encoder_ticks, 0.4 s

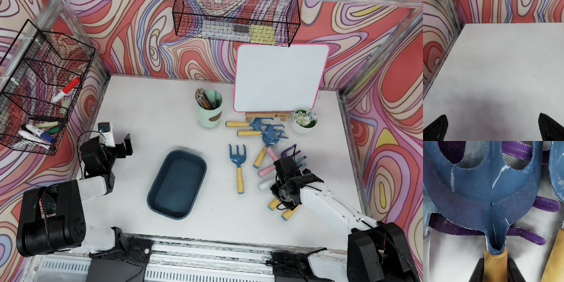R joints 19 87 40 -40 8 62, 228 -249 15, 11 -12 -99, -69 -72 1, 21. L joints 18 92 24 43 10 9, 382 401 85, 89 13 -43, 12 -99 -6, 92. Camera 35 18 857, 42 2 -90, 9 -100 2
2267,3034,2504,1598,2139,2756,21,2255,3097,2323,2533,2158,2147,92

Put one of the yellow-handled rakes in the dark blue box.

2377,2993,2707,1302,2146,2895,0,2255,3097,2323,2535,2158,2147,92
